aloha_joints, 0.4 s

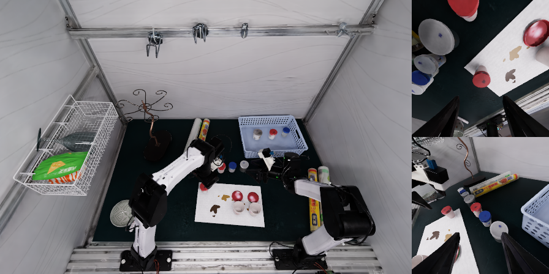R joints 2 95 38 23 -56 -13, 360 -149 110, 43 85 -31, 81 -51 -27, 68. L joints -39 112 99 -76 0 10, 291 72 115, -1 0 -100, -75 -66 1, 74. Camera -83 62 905, 62 0 -78, -1 -100 -1
[-0.684, 1.948, 1.720, -1.332, -0.002, 0.174, 0.79, 0.037, 1.650, 0.658, 0.404, -0.976, -0.223, 0.73]

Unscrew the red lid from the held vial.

[-0.684, 1.951, 1.723, -1.335, -0.004, 0.173, 0.78, -0.016, 1.839, 0.747, 0.948, -1.359, -0.160, 0.74]
